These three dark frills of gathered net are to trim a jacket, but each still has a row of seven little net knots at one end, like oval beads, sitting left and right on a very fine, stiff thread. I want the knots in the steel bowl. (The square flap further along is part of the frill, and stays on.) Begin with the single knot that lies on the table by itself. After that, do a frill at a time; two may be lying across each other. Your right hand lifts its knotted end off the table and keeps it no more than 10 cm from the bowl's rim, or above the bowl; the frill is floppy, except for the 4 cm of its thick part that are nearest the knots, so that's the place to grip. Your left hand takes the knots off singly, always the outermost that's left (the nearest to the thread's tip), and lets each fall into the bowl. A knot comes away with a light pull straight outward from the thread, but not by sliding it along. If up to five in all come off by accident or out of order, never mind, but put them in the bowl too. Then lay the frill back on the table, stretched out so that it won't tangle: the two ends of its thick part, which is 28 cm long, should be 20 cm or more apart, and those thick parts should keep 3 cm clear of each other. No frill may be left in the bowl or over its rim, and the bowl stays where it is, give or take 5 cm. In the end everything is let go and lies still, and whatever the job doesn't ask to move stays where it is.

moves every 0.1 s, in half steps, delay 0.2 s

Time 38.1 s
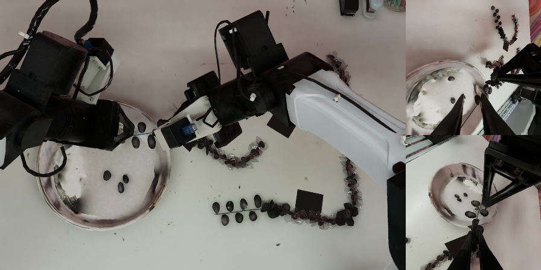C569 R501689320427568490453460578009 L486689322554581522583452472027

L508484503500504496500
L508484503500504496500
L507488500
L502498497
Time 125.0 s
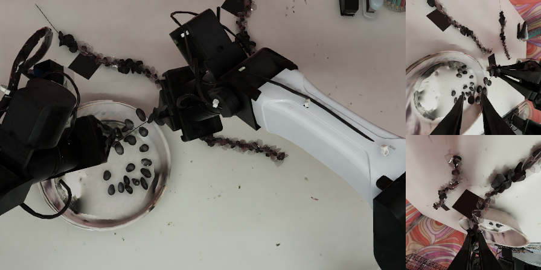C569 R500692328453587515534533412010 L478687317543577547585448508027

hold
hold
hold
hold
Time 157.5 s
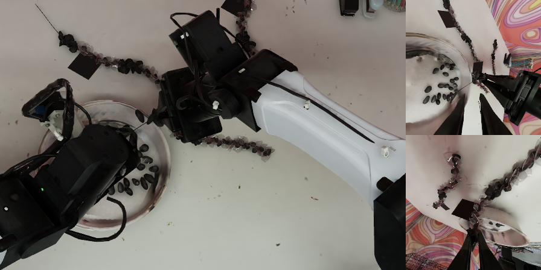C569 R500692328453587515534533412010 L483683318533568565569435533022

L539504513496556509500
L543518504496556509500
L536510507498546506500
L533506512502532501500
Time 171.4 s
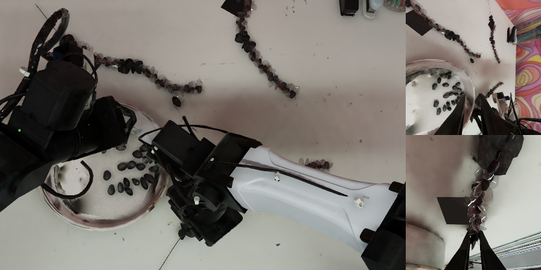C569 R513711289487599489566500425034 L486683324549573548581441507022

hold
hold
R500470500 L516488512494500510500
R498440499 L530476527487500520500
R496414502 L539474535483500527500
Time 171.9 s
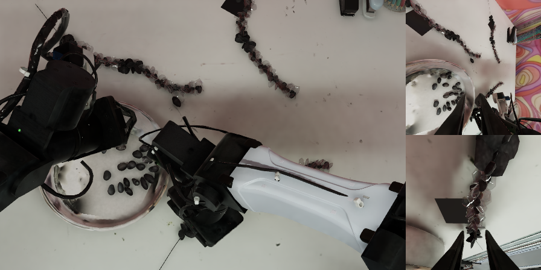C569 R514711289488599488566499425035 L486682324549573548581441507022

R505398508 L532506528475498536508
R523398508 L519536515467496543508
R539408506 L512546510466494545500
R557420511 L507560507466494545500
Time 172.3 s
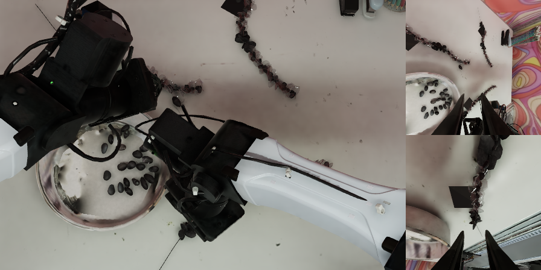C569 R513699290487599489566500425035 L497672333543578545585448508029

R567430514 L504572505466494545500
R573436516 L501582506466492545500
R575436517500494500500 L501594503466492545500
R572436518501492503500 L497596501466492545500
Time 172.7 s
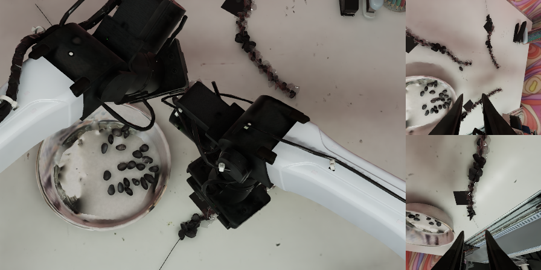C569 R523689293488599488564498423035 L503676338530588536592464512029

R566440516502492504500 L496592500469492544500
R548452510502492504500 L488576492475492536500
R539458506502490504500 L484570488477492533500
R533462507502492504500 L481564485478492531500
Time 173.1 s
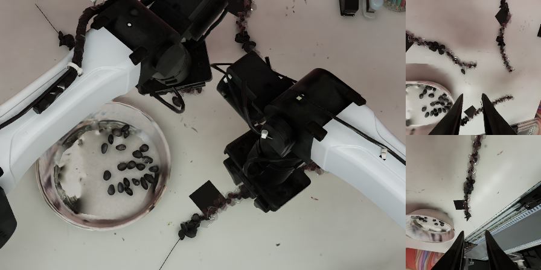C569 R533681296488599488563498423035 L507685342516595527597479515029

R532464509502492504500 L487560494482492529500
R530464509504494505500 L485562490482494529500
R523468505505494503500 L481562485481494526500
R518470505505494503500 L482554484482494524500
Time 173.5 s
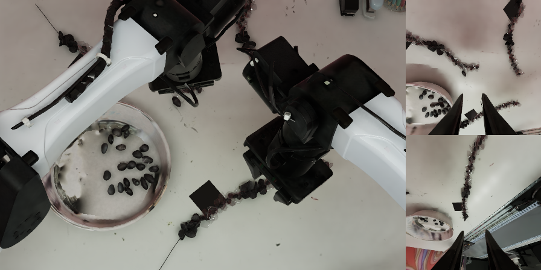C569 R538678297489598486565497424035 L508689344509597523598487517029

R516472505505496503500 L481550485485492524500
R516472508507496504500 L483550486486492522500
R518474509507496504500 L482552484485494524500
R516474508507496504500 L481552485486494522500
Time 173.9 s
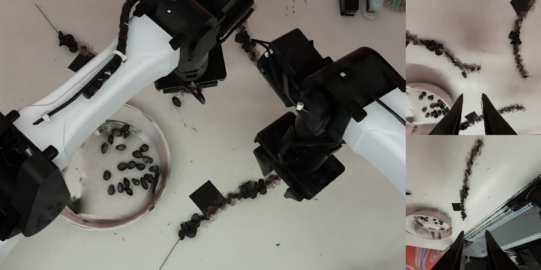C569 R541676298489598486565497424035 L509691344505598520598492517029

R510478506507498504500 L481546485487494520500
R506480506507498504500 L479544482488494519500
R502482504507498504500 L478538483489494517500
R501484506507498504500 L479538484489494517500
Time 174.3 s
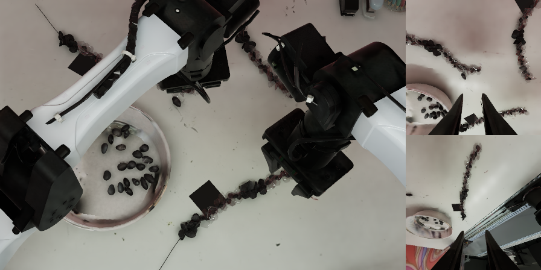C569 R543675298489598486566497425035 L509692344502598519598495517029

R501484506507498504500 L479538484490494515500
R500484507507498504500 L481538485490494515500
R501486506507498504500 L484536485490494512500
R501490503 L486530489491496511500
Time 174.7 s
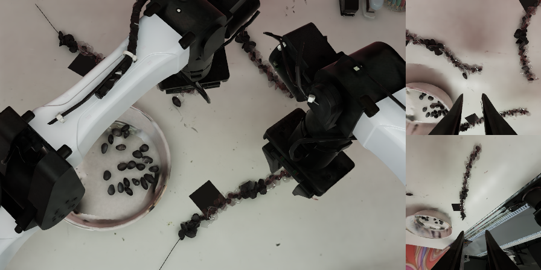C569 R543674298488598487566498425035 L509693344500598518598497518029

L491518492496498507500
L497502498
L500492500
L503490502
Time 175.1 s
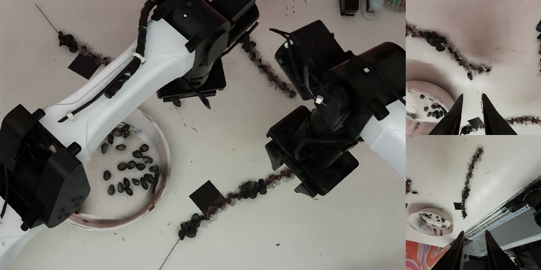C569 R543673299487598489567500425035 L507699342494599513598503520029

L503490502
L503490502
L503490502
L503490502
L503490502
L503490502
L501492503
L500514504502494497500
L494532506501488498500
L493542507501484498500
L495540511502482497500
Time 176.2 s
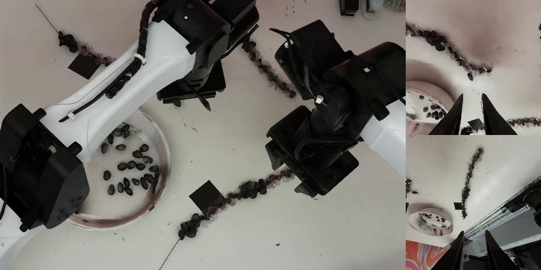C569 R543673299487598489567500425035 L506701342493599513598504521029

L497530512505484496500
L500522512505490496500
L500512512505492496500
L500508514505496496500
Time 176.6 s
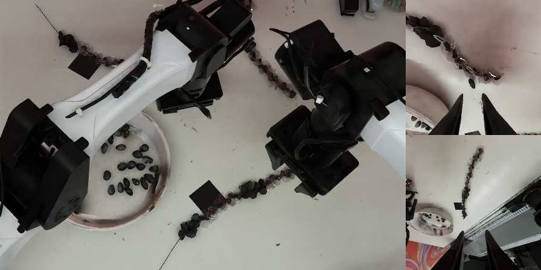C569 R543673299487598489567500425035 L506708341492599512596504527029

L497508512
L495512508
L492514509
L492508509
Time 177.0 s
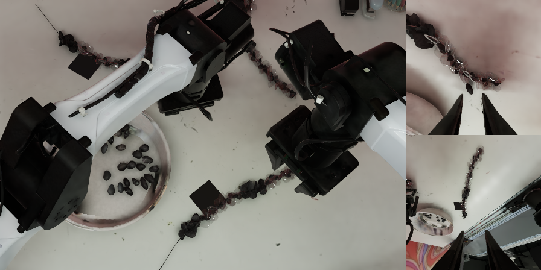C569 R543673299487598489567500425035 L506710342493599513596503528029

L494500510
L493498507
L491498506
L490498505
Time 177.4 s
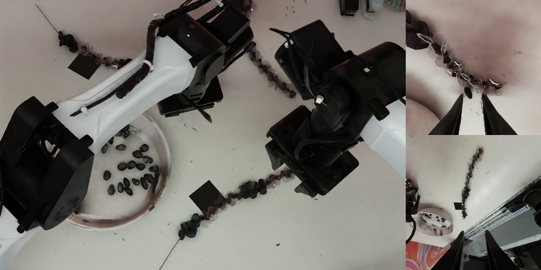C569 R543673299487598489567500425035 L507712343494599514596502528029

L490498505
L490498505
L492496505
L495496504
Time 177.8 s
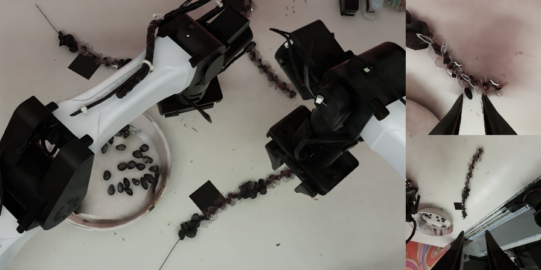C569 R543673299487598489567500425035 L506712343494599514596502528029

hold
hold
hold
L498512496
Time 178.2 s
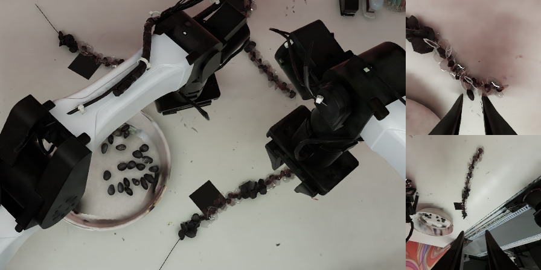C569 R543673299487598488567500425035 L506711343494599514596502529029

L497522493
L499520494500500500491
L503514499500500500491
L503514499500500500495
L501514498
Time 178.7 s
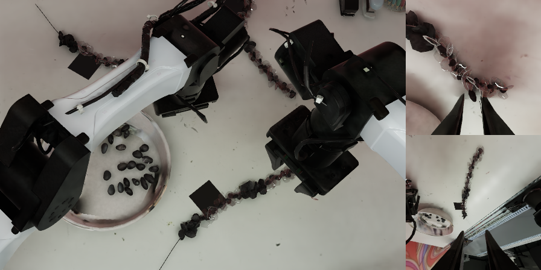C569 R543673299487598488567500425035 L505712343494599514596502529021

L501514498
L499514497
L499514497496500502479
L500512496496500502479
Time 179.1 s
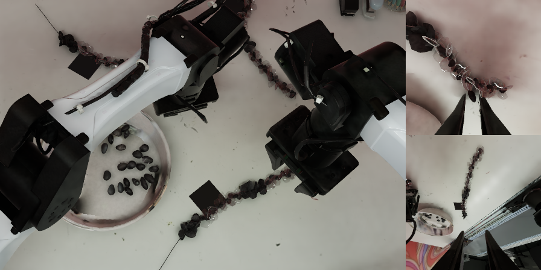C569 R543673299487598488567500425035 L505712343494599514596501529021

L499512494496500502493
L498512496496500502494
L499512497496500502494
L499512497496500502494
L495468492501506498515
L490426486504514493515
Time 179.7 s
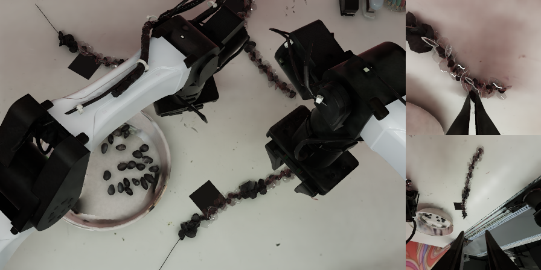C569 R543673299487598488567500425035 L505712343494599515596501529006

L486386481508520488512
L487348482512524481500
L475340469516528475500
L454360449516530475500
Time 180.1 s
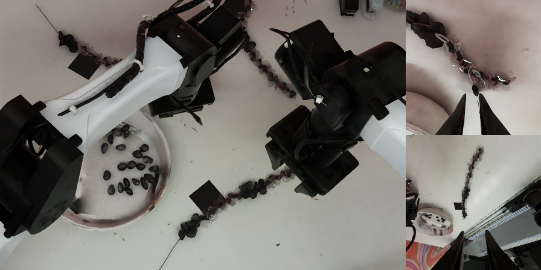C569 R543673299487598488567500425035 L503704341496599515597500524020

L442408434514530478500
L451438443514528478500
L465458454517526478500
L469480459518526476500
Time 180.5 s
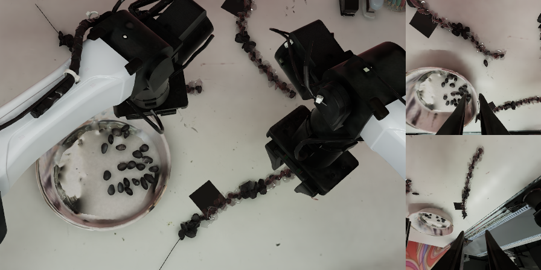C569 R543673299487598488567500425035 L492689329504598518599493514020

L469494459519526474500
L473498464519526474500
L484510478522524474500
L494524487522524474500
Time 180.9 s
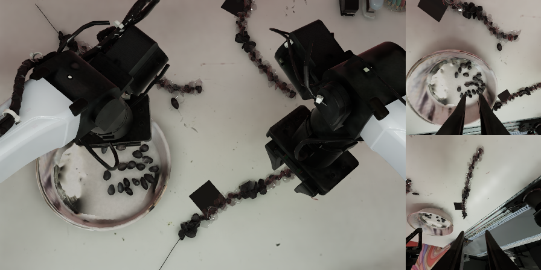C569 R543673299487598489567500425035 L482692319511598519599488505020

L498534489522524474500
L502526494520520477480
L506510499520516480480
L515486510520512480522
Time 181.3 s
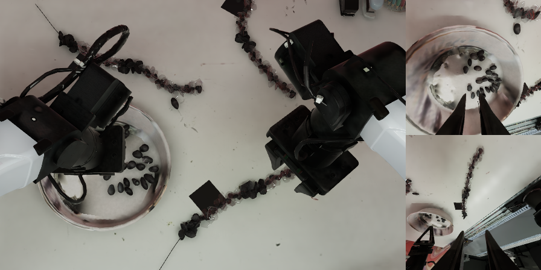C569 R543673299487598489567500425035 L476702312517597520599484497006

L519476515518508483528
L521470518515508484518
L518474516513506487500
L516474512510506488500
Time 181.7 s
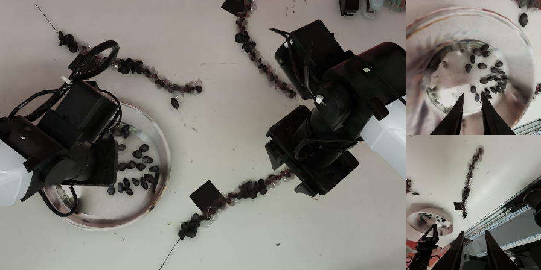C569 R543673299487598489567500425035 L476704312520595523598481494027

L514476511510506488500
L507434504514498483500
L497398498514490478500
L469384475513484475500
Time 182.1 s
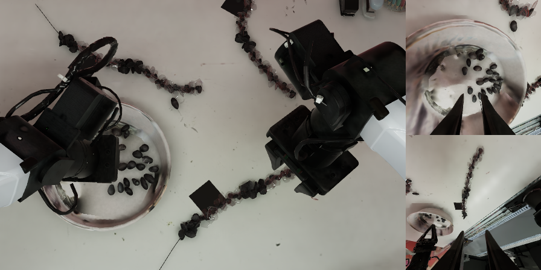C569 R543673299487598489567500425035 L477701313525593526597476492027

L443390456509478475500
L425404440505476474500
L415424429500476478500
L414436423495478478500
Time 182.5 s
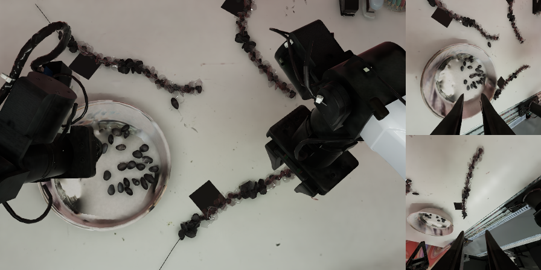C569 R543673299487598489567500425035 L471679310536583542592462495027

L417438423494480480500
L448468440490488486500
L481494459485496493500
L503506481488502497500
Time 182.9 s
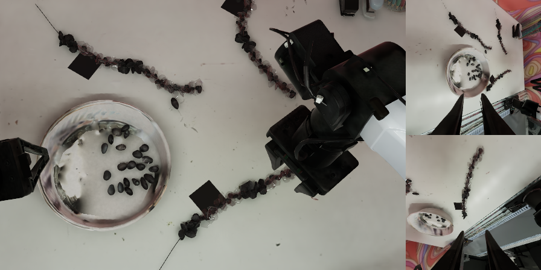C569 R543673299487598489567500425035 L456665301540576552587451505027

L507506493489502498500
L505498496
L506496499
L504494500
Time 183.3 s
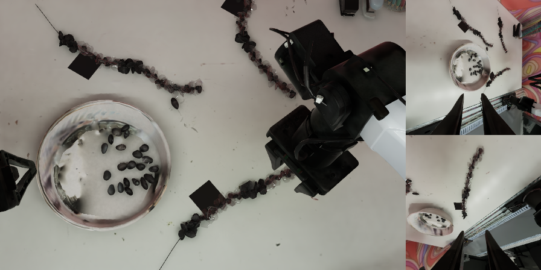C569 R543673299487598489567500425035 L456667299541578547587451506027

L503492502
L502494501
hold
hold
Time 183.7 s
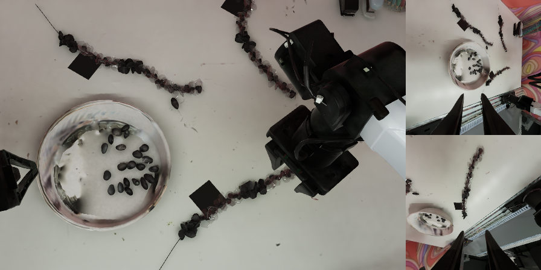C569 R543673299487598489567500425035 L456666299541578547586450507027

hold
L521508518498498506500
L542518539494496513500
L559524557493492519500
L536516552499488516500
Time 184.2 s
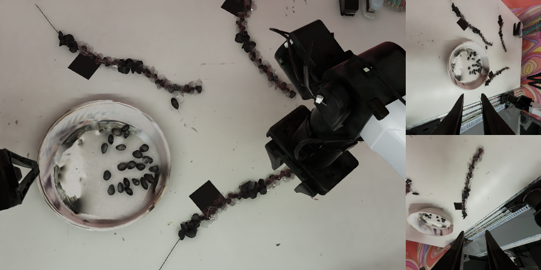C569 R543673299487598489567500425035 L460668299541580543587452507027

L530512557505484515500
L533506559505484515500
L549512572501484520500
L536514554502488516500
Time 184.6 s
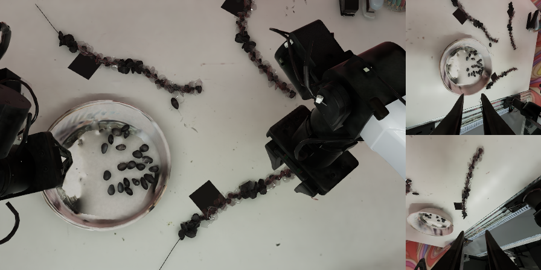C569 R543673299487598489567500425035 L467672306532586539591460512027

L531516551502486516500
L533514552503486518500
L549518565499488523500
L531522544497490519500
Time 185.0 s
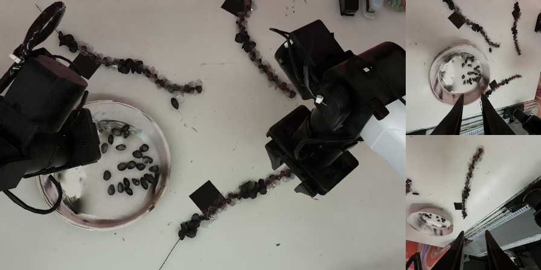C569 R543673299487598489567500425035 L476675314525589538593467516027

L525526540496488521500
L526524541495488523500
L544528554493488526500
L525530535495490523500
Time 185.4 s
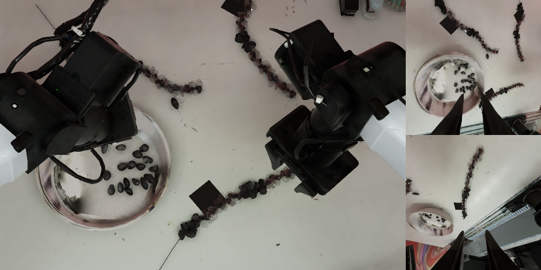C569 R543673299487598489567500425035 L484677323517592536595475520027

L518534531493490526500
L518530531492490528500
L537530550491490530500
L519534529493492526500
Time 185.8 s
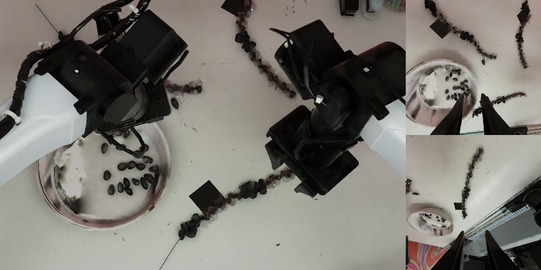C569 R543673299487598489567500425035 L493680331509594533595482524027

L511544519489492528500
L511546519486492529500
L528548537486490529500
L521578523478494524500
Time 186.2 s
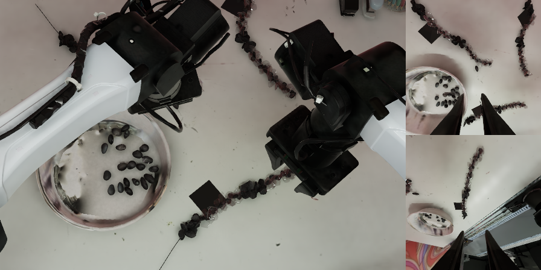C569 R543673299487598489567500425035 L501684338502595530596490527027

L503598502470496521500
L491600487466498516500
L493572486473500509500
L486564489481498507500
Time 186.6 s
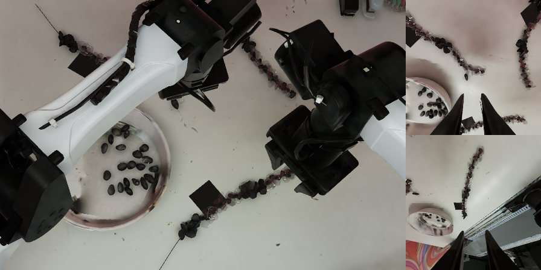C569 R543673299487598489567500425035 L508695343496598521596497529027

L477558492488498507500
L474562495492498509500
L477558499493500507500
L483532504
